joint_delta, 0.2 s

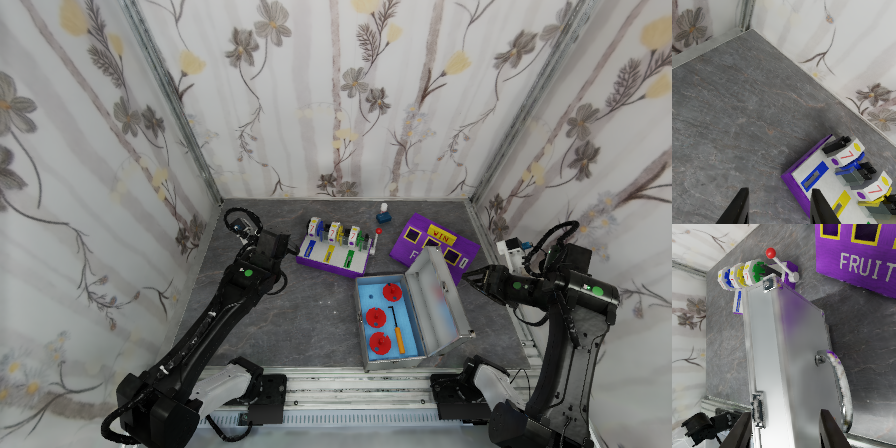R joints -28 53 74 -89 -46 -2, 184 -264 304, 55 52 -66, -8 -75 -66, 42. L joints -25 63 58 -37 -35 -54, 317 264 269, 80 27 -53, 50 -79 36, 37. Camera -127 73 901, 63 -1 -77, -1 -100 1

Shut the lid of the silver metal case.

R404534431465386314505 L500500500500500500501
